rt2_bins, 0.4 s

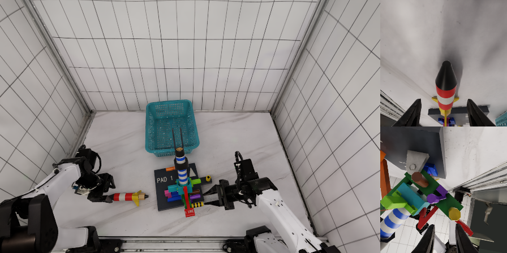R 147 -126 144, 0 84 -54, -96 -15 -23, 26. L 198 275 62, 0 -31 -95, 100 0 0, 55. Camera -123 -60 886, 65 0 -76, 0 -100 0

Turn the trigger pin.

0 149 135 133 145 177 131 185 128 128 128 128 128 128 104
